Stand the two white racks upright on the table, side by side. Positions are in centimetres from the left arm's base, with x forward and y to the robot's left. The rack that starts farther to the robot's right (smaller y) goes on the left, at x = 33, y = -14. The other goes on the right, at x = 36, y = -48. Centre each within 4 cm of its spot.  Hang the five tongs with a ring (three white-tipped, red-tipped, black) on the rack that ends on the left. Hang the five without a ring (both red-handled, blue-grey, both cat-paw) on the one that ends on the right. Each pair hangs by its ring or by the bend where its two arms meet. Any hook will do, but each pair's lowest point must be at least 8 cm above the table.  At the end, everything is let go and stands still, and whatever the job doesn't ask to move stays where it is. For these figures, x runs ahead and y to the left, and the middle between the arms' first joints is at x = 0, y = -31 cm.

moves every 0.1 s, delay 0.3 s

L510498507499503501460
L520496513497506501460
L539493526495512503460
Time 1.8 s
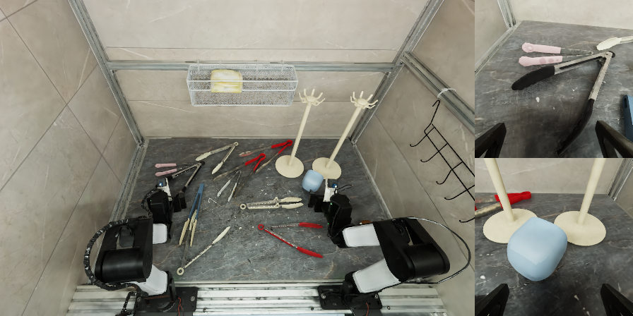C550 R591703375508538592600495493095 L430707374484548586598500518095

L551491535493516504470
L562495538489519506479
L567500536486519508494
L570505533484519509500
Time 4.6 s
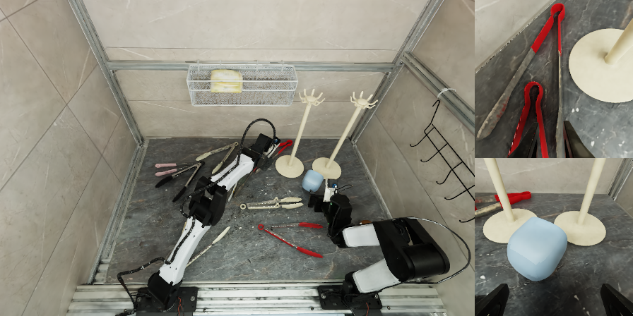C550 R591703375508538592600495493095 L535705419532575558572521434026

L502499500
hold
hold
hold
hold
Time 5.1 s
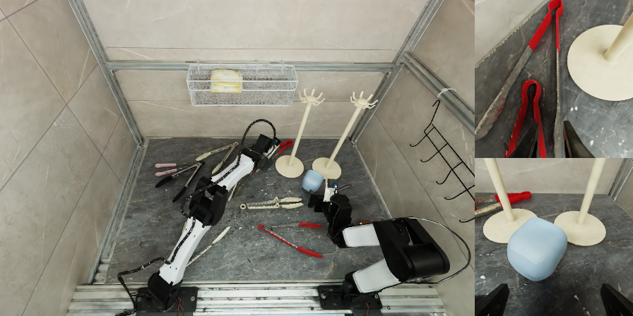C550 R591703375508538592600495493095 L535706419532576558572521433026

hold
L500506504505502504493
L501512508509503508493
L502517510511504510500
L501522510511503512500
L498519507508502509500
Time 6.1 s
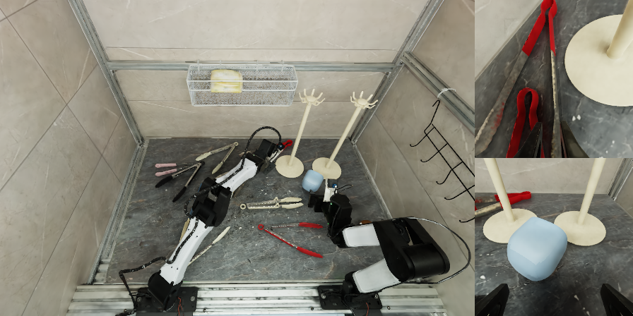C550 R591703375508538592600495493095 L537710420529572563565533432019

L495505503
L495513502
L495520502
L494526502
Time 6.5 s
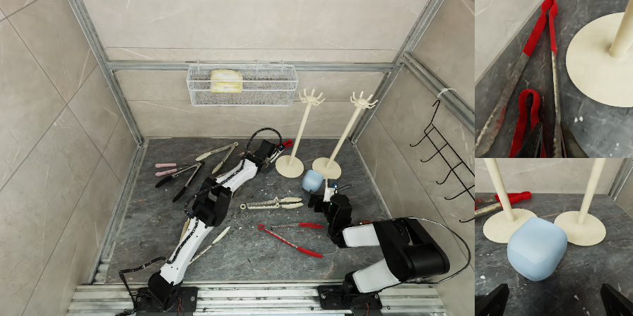C550 R591703375508538592600495493095 L537710421529571564564535432019

L494529502
L494521502
L495512503
L495505503502498501495
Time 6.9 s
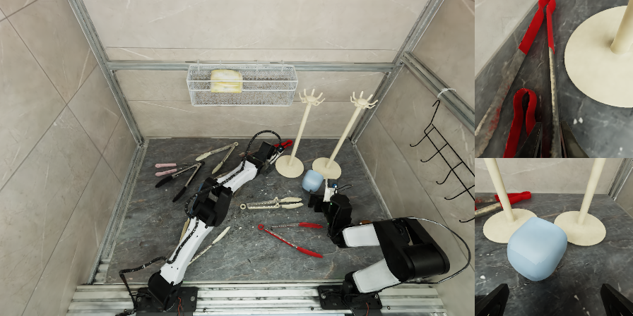C550 R591703375508538592600495493095 L537714421529571564564536432019

L495503503502498500495
L495504502502498501493
L494505501
L495503501
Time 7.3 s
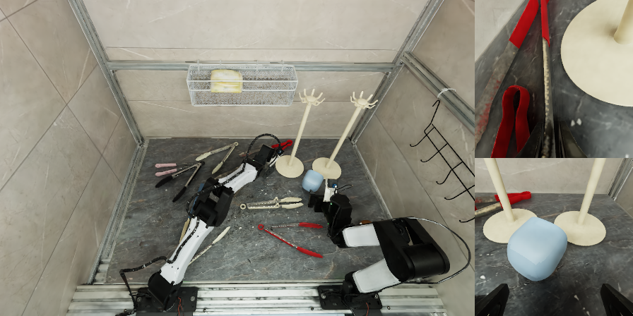C550 R591703375508538592600495493095 L537718421528572564563536431017

L495502501
L496502500499499501490
L496502499499499501490
L497501499499499501495
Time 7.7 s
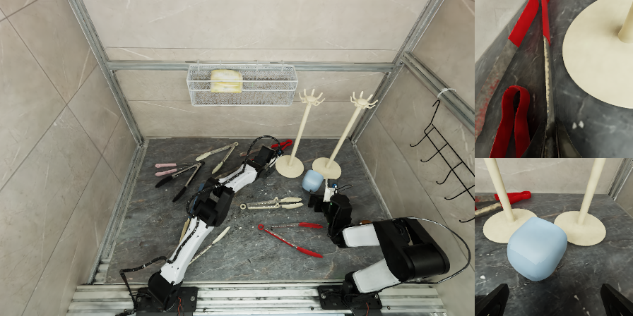C550 R591703375508538592600495493095 L537718422528570565564537433011

L498500499499499500495
L497500500499499500495
L497488500
L498475499
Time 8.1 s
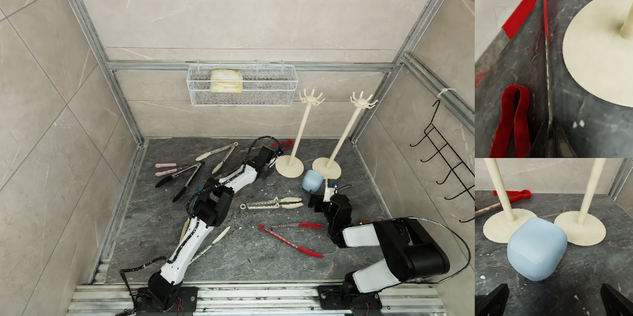C550 R591703375508538592600495493095 L537719422527571565564537433006

L498456497
L498438497
L498434497
L499431499503500498495
L501439501505500496495
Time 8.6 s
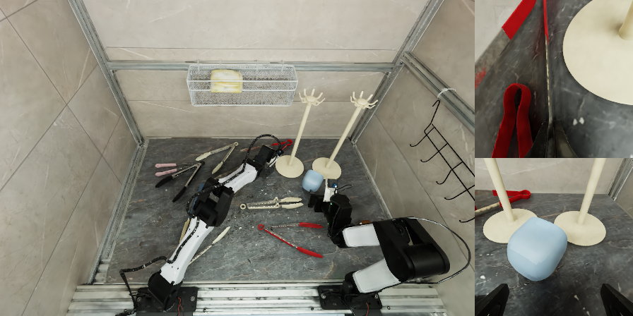C550 R591703375508538592600495493095 L536717421526573564563537432006

L503445504506500495495
L504449506508500494495
L505450508508500494495
L506450508509500493495
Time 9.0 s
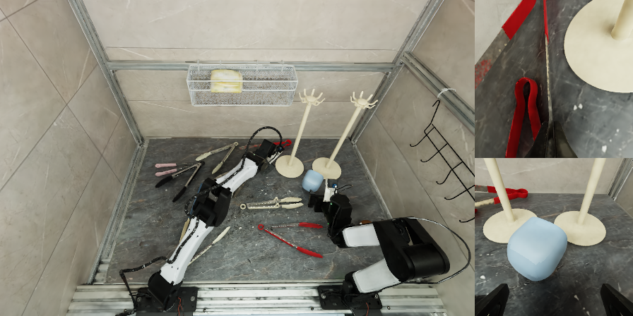C550 R591703375508538592600495493095 L534712419523577560562536430006

L506450509509500493495
L507452509509500493495
L507462508508500494495
L505479505505500496495
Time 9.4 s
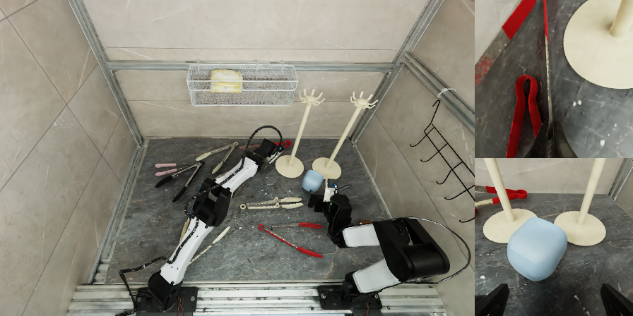C550 R591703375508538592600495493095 L534710418523577559562536430006

L502498503
L501510501
L500514500
L500513499
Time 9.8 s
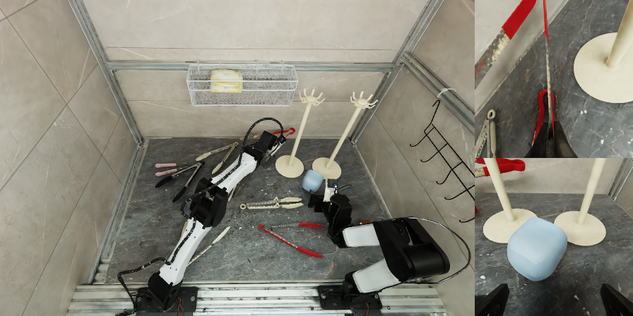C550 R591703375508538592600495493095 L536696421527570566564538433006

L500513500
L500513500
L500513499
L500512499
L500512499
L499513499
L499511499
L499507499
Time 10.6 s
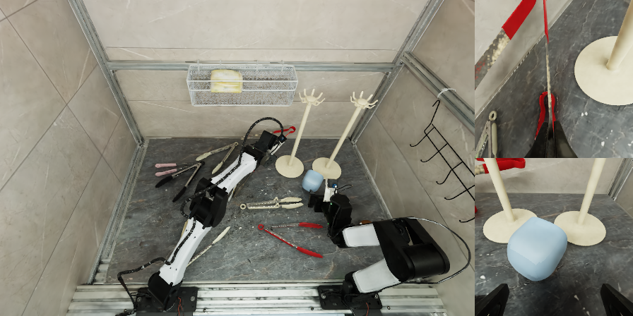C550 R591703375508538592600495493095 L536696421528569566564538433006

L500503499
hold
hold
hold
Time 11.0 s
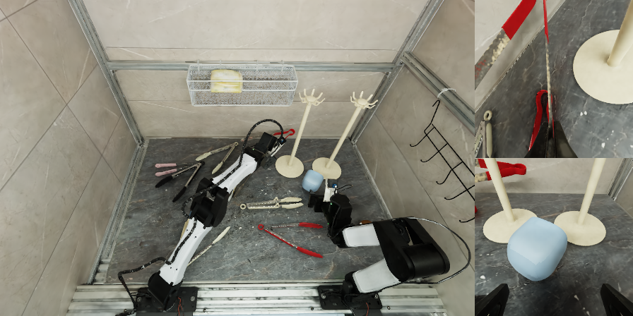C550 R591703375508538592600495493095 L536699421527571565564537433006

R502494498 L491498490497500501495
R503488495498500501500 L484496481494500501495
R507478490497500501500 L468487464490501501495
R510471487495501502500 L457462455490501498495
R514468483492501502500 L450441446493502494495
R514468479488501502500 L449436441495504492495
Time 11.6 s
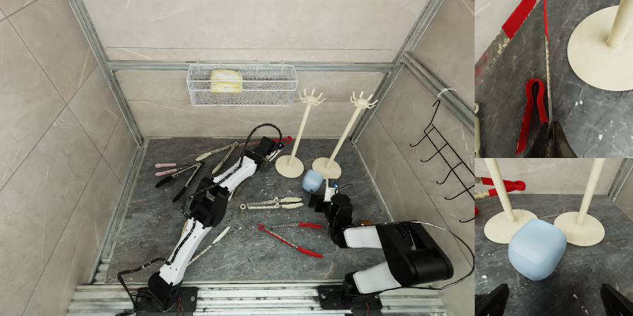C550 R592701374508538592600495493095 L532708416523577559562535430006

R514468470485501502500 L458449430495509490495
R513471463482500502500 L471463424495515489495
R513472454481500503500 L486474417496522488495
R513472448480500503500 L496478414497527487495
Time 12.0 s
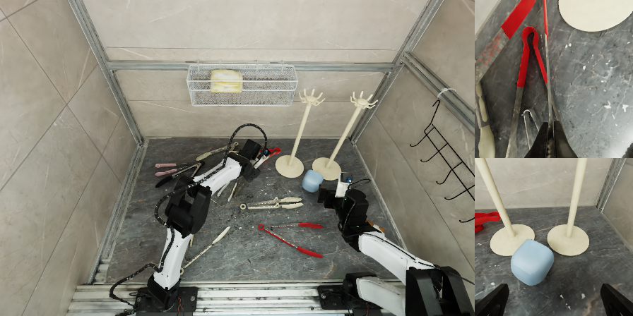C550 R596687371509536593600497491095 L517701400523584550562527427006

R509476447481500503500 L506478412499531484495
R506480449482500503500 L511478411501534483495
R502492458483499503500 L515483408502537482495
R501498466486499502500 L517488406502538481495
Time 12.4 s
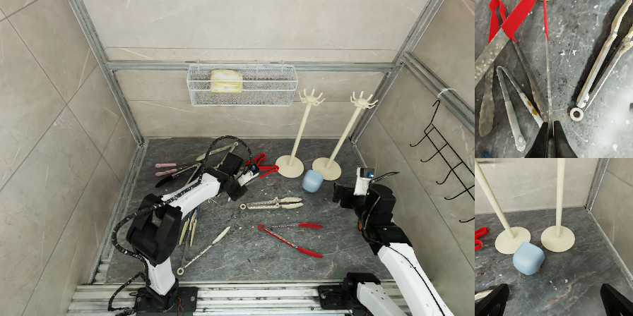C550 R602670361511543590599499488095 L506697374535586538554515417006

R498505478489499502500 L515498406500538483495
R497506486492499501500 L512505407499537484495
R497502492496499500500 L509514418497533490495
R498497496 L506520429496528494495
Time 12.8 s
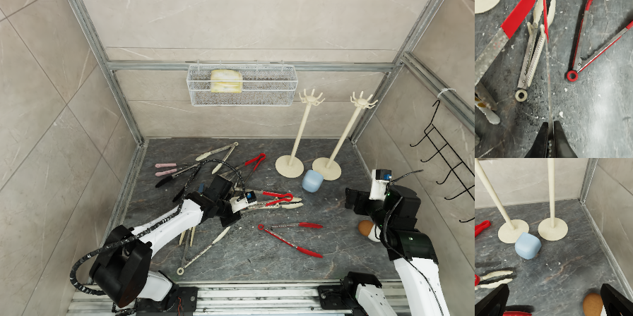C550 R604660348512552585599500486095 L506696342557580521526507404006

R500494498 L504518450497520497495
R500493499 L503514465498515499495
R500493499 L504502480500510497495
R500496499 L505495489501507496495
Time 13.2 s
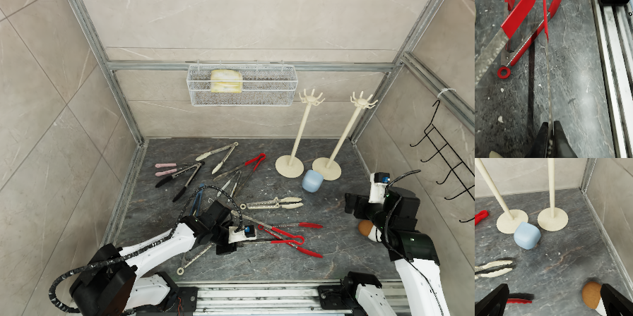C550 R604663346511557581599500486095 L506705317563578499498501400006

L504494493500505496495
L503495492499505497495
L502495492499505497495
L502495492499505497495
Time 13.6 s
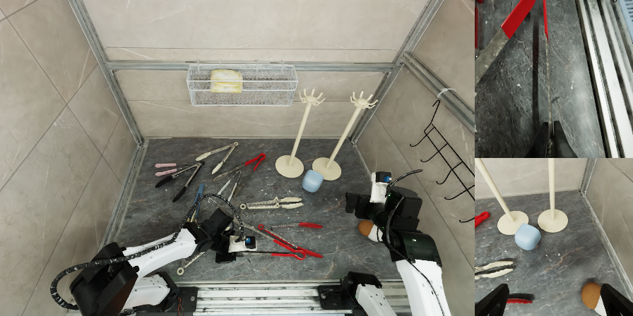C550 R604661346511556582599500486095 L506708313562578495492500400006

L502495492499505497495
L501496493499504498495
L500497494499502499495
L499499496
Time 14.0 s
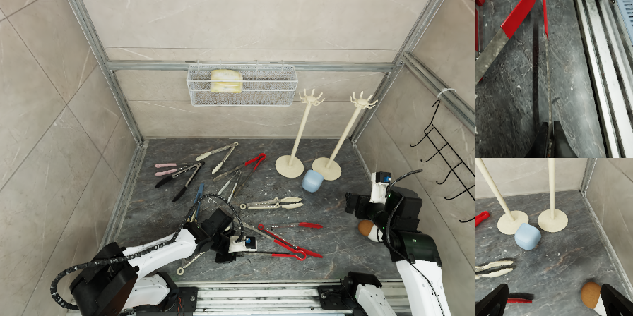C550 R604661345511556582599500487095 L507708312563577494490501400006

L499500497
L498502498
L499502499
hold
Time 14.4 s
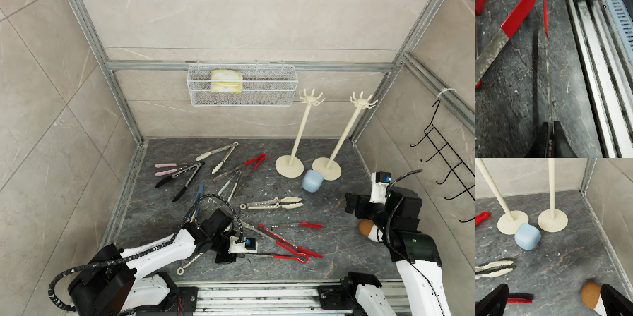C550 R604661345511556582599500487095 L507706311565576493488501401006

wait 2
L502511502
L504522503
L506530505
L508531507
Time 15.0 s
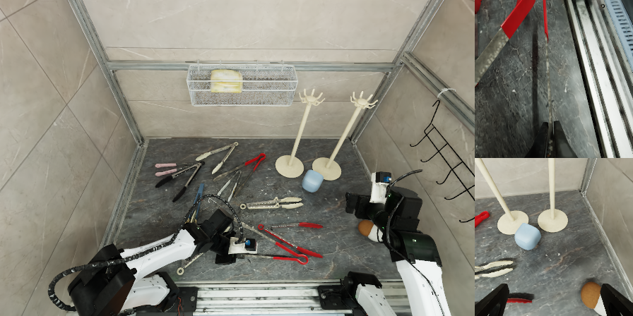C550 R604661345511556582599500487095 L507707310564576492487500401006

L509523509503499497495
L510517511504499496495
L507511509503499497495
L503508505
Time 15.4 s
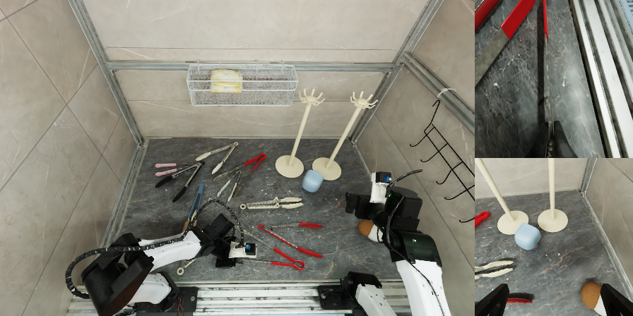C550 R604661345511556582599500487095 L507717309562578489487496401006

L499507501500499500514
L498506500
L498506500
L498506501499499502489
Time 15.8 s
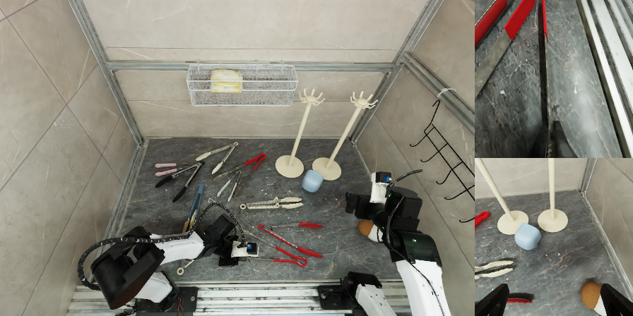C550 R604661345511556582599500487095 L509719311565576492487501401007

L497506501499499502489
L497504500499499502495
L497503500
L497503500
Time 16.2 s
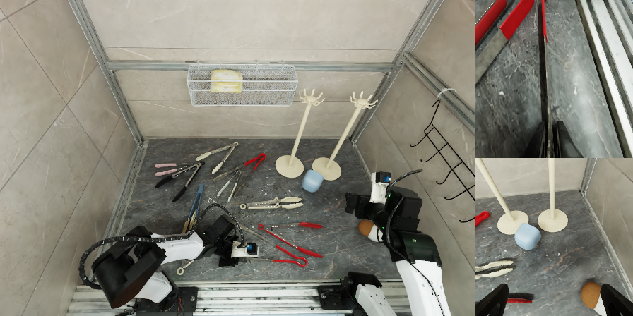C550 R604661345511556582599500487095 L510719311565575492486501401010

L497503500
L497503500
L498503500
L498503500
L498503500
L497502500
L497502500500499502508
L497502499500499502508
L498501500500499501505
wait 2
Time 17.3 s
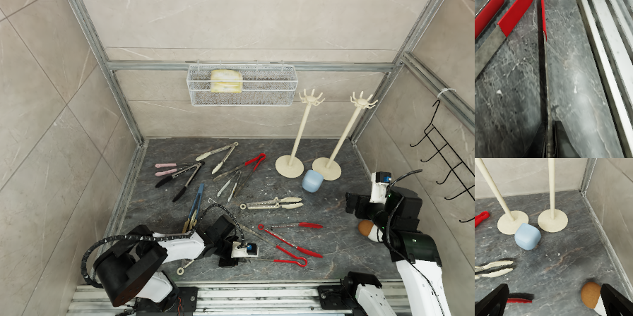C550 R604661345511556582599500487095 L509720311565576491486500401011

hold
L499491500
L499480500
L498468499
L501456500
L503455501501502496500
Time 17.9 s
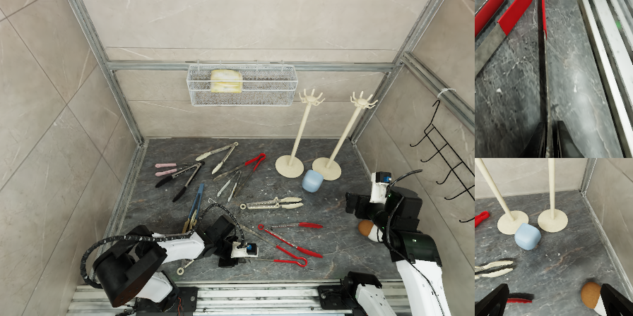C550 R604661345511556582599500487095 L508720311564577491488499401014

L502462499500502496500
L501476498499502497500
L503484498499502497500
L507485501501502496500
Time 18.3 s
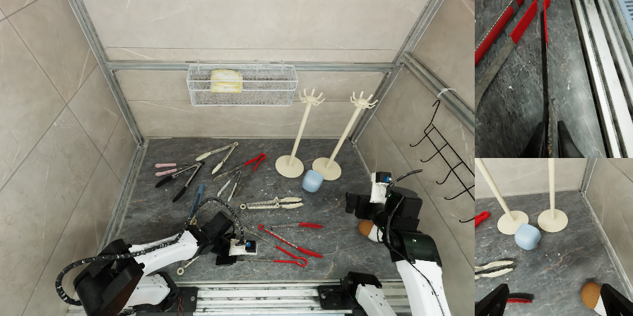C550 R604661345511556582599500487095 L507710311563578493489500401014

L510484503502502494500
L511483505503503493500
L512482506503503493500
L511484505503502493500
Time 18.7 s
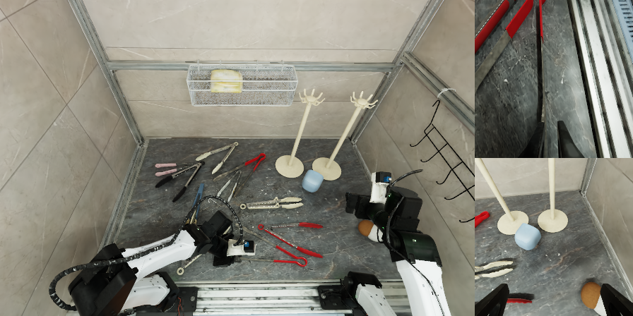C550 R604661345511556582599500487095 L504710309560580491489496401014

L508488502502502495500
L504494500501502497500
L503497500
L503498500
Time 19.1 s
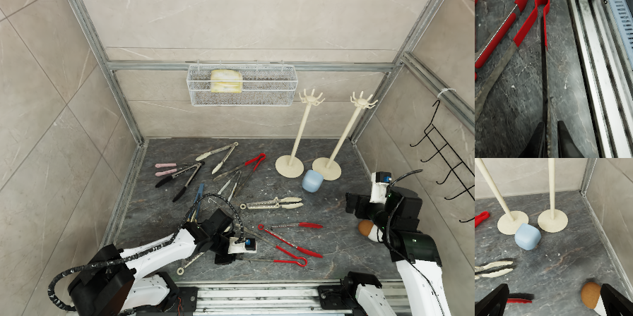C550 R604661345511556582599500487095 L506707310562578492489499401014

hold
hold
hold
hold
